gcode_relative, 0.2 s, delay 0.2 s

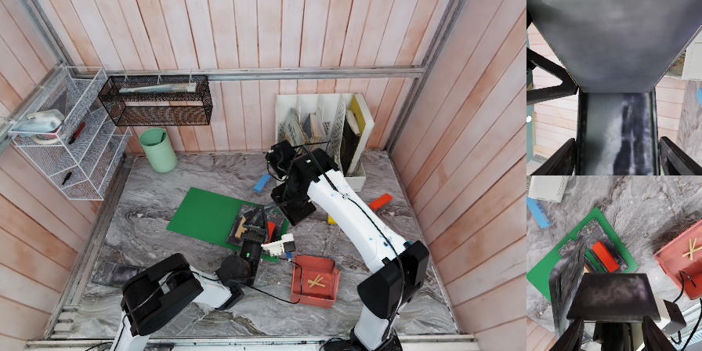R 316 -143 237, 20 9 -98, -85 -48 -21, 51. L 347 -73 194, 90 -35 26, 25 -8 -97, 75. Camera -77 -55 889, 63 -4 -78, -9 -100 -2

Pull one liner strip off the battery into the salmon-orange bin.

T1 G91 G1 X0.1 Y-0.1 Z-1.0 A0.0 B0.0 C0.0 S40.7
T2 G91 G1 X-0.1 Y-0.1 Z0.3 A0.0 B0.0 C-0.2 S57.7
